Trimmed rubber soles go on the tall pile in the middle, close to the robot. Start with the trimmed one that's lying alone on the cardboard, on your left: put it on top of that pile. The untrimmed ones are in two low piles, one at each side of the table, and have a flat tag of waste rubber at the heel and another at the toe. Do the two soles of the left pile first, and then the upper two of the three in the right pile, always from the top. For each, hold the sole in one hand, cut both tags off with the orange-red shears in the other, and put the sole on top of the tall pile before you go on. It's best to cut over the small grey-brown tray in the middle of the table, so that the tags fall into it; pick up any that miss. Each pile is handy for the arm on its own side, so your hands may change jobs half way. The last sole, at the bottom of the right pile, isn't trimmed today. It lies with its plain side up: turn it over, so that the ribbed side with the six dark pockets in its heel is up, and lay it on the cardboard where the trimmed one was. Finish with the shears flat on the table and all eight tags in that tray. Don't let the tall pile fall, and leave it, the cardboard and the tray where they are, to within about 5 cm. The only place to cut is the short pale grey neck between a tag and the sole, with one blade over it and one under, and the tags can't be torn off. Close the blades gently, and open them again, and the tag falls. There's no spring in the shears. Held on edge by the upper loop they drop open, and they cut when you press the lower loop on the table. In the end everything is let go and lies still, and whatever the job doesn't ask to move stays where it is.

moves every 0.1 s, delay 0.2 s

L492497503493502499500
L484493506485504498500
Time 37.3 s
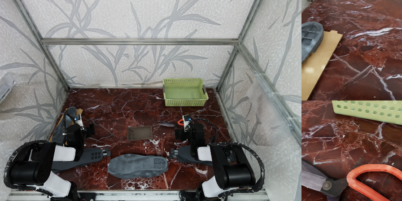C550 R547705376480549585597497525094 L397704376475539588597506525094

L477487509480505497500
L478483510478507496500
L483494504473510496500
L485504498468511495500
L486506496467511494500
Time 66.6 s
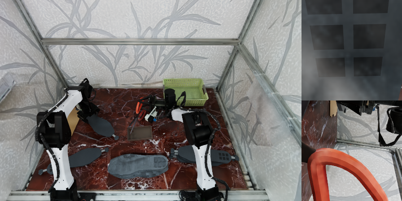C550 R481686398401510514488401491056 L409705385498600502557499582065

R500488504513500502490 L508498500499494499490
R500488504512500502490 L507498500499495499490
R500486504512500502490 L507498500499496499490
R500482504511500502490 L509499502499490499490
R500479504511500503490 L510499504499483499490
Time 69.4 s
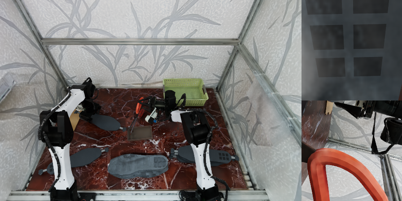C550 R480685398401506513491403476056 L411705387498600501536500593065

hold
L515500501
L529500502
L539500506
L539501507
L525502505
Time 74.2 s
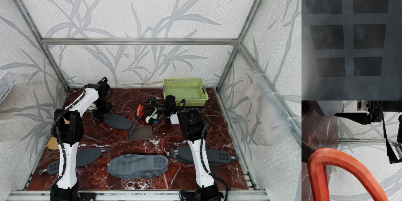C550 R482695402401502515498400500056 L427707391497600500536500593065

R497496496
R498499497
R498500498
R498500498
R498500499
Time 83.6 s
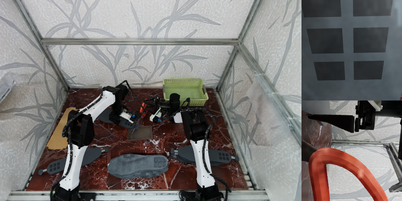C550 R487692403401501514499400499056 L450708386499600500464500407065

R498490493505496500490 L500496493497500498490
R497487491505495501490 L501496493497500498490
R497488492505496501490 L501496493497501499490
R497487492504496501490 L500496494
R497488492504496501490 L499496496
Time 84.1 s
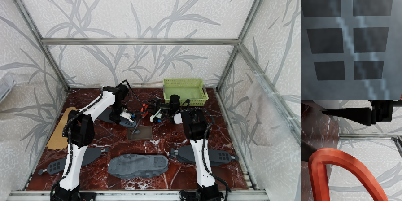C550 R488696404401502517498400501056 L451708386501600499464499407065

R497487493503496501490 L500496499
R497487494503497501490 L500496501
R498488496503497501490 L500496501
R498489498502498501490 L500496502
R498492500 L501496502
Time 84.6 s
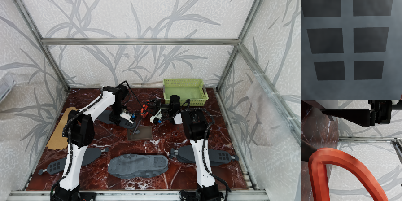C550 R488695402401502514498400499056 L450708384501600497464497407065

R499495501 L501497502
R499496502 L501497502
R500497502 L500498502
R500497502 L500498502
R500497502 L500499502
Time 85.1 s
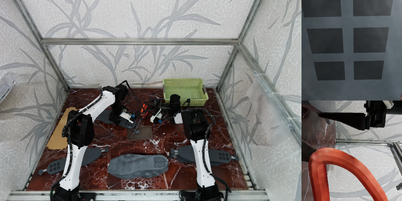C550 R488693402401501513499400498056 L450708384501600497463498407065

R500498502 L500499502
R500498502
R500498502
R500499502
hold
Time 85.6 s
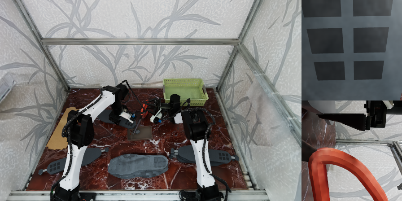C550 R488693402401501513499400498056 L451707385501600498463498407065

hold
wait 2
R499491498506501498490 L491484496500498499490
R498482495511501496490 L482469492
R505472496514501494490 L480452481500496499490
R513469496514501493490 L480442471499494499490
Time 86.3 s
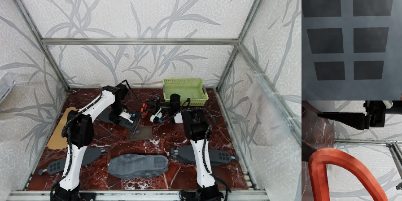C550 R488691402401501513498400495056 L450706385501600498463499407065

R515492495509501494490 L494455462498494499490
R514515494503500495490 L507472456496493499490
R514532495499500496490 L513490457494492499490
R510533494496499496490 L524504456492492499490
R505527494496499497490 L529509459493491499490
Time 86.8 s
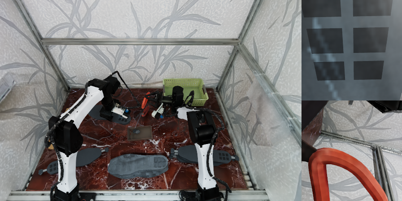C550 R491679401401503515494403476056 L447683374504600504469505405065

R504524495496499498490 L530510461494491499490
R504524496495500498490 L531509463496490499490
R504523496495500498490 L530507465497489498490
R504523496495500498490 L530508466498489498490
R504522498495500498490 L531508466498489498490
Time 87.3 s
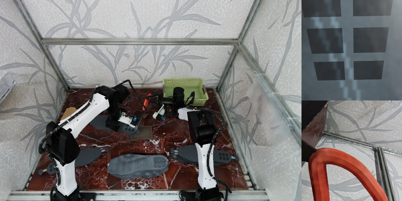C550 R491680400401503513493404474056 L458683358504600499475500403065

R503518500495501499490 L531509466498489498490
R503514502496501499490 L531509466497489498490
R503513503496501499490 L531509466497488498490
R502511503497501499490 L531509466497488498490
R501508503 L530509466498488499490
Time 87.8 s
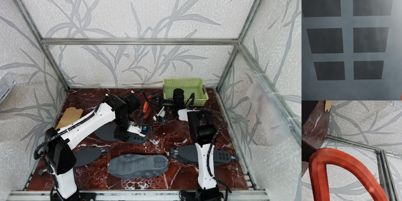C550 R492683399401505512493403476056 L470683344506600500482501402065

R501505503 L530509465498489499490
R501504503 L530509466498488499490
R501503503 L529509467498488499490
R501501502 L529510467498488499490
R501499502 L530510467498488499490
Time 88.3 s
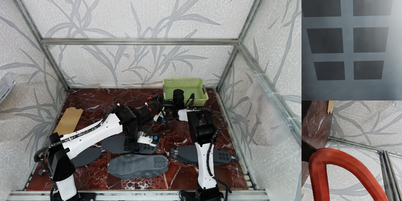C550 R492685399401505512492403479056 L483682330509600500490501401065

R500497502 L530510467498488499490
R499496501 L524522477498490500490
R498495499 L518535488499491500490
R498495499 L511541498499493501490
R498495499 L506542501499495502490
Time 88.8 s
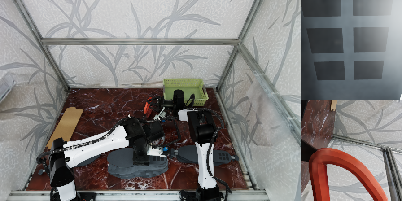C550 R493686400401506514491402480056 L492684317512599500497500400065

R498495499 L506530503499496501522
R498495499 L506522504500497501522
R498495499 L505518503499498502520
R498495499 L502518502499498503500
R498495499 L501519501499498503500
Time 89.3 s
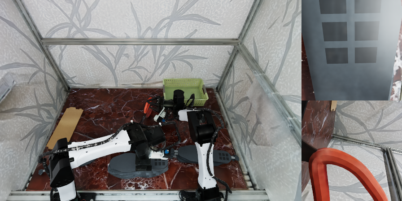C550 R493686400401506514491402480056 L493689317513599500500500400086

R498495499 L502519501499498503500
R498495499 L496504501499497504500
R498495499 L491486501499497504500
R498495499 L487468501499497503500
R499496499 L475469502500497502500
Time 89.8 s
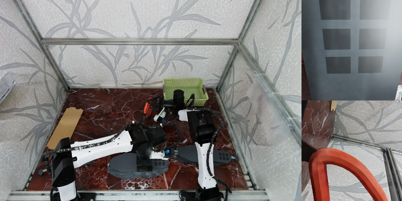C550 R493686400401506514491402480056 L493691317510599499502499400086

R499496499 L460480502500496502500
R500497499 L446489502499495503500
R500497499 L458491500500497503500
R500498499 L462492501500498501500
R500498499 L461495501500499501500
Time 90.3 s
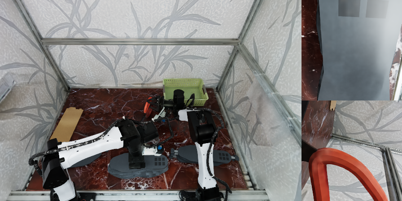C550 R493686400401506514491403479056 L481684318509600499509499400086

R500498499 L451498502500498502500
R500498499 L465494502
L466494501501500500500
L462497500500500501500
L452500501500498502500
